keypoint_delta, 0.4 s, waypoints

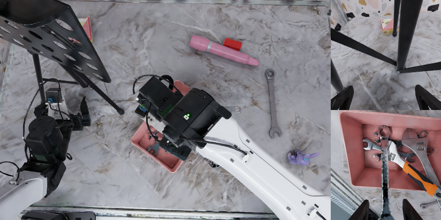R 33 595 87, -1 100 1, 52 -1 86, 47. L -296 689 212, -9 45 89, 99 11 4, 93. Camera 755, -1 97 26, 100 1 0

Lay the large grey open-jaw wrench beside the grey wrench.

R496536505513498480518501488 L500500500
